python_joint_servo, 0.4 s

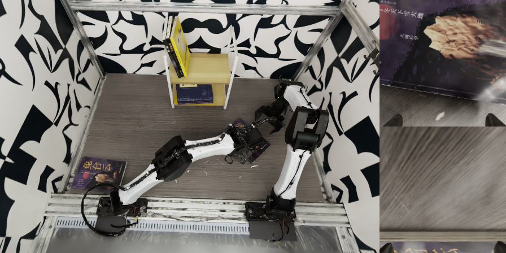R joints -7 130 107 -78 -9 38, 395 -331 44, -17 19 -97, -74 -68 -1, 90. L joints -63 140 120 -50 -11 -24, 258 -180 31, 30 -19 -94, -63 -78 -4, 76. Camera -125 38 904, 50 0 -86, 3 -100 2
right.servo_j([-0.118, 2.270, 1.869, -1.364, -0.164, 0.672])
right.gripper.move(0.090)
left.servo_j([-1.102, 2.449, 2.097, -0.872, -0.184, -0.412])
left.gripper.move(0.076)

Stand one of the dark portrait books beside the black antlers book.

right.servo_j([-0.115, 2.273, 1.845, -1.377, -0.183, 0.673])
left.servo_j([-1.106, 2.449, 2.093, -0.875, -0.179, -0.404])
left.gripper.move(0.077)
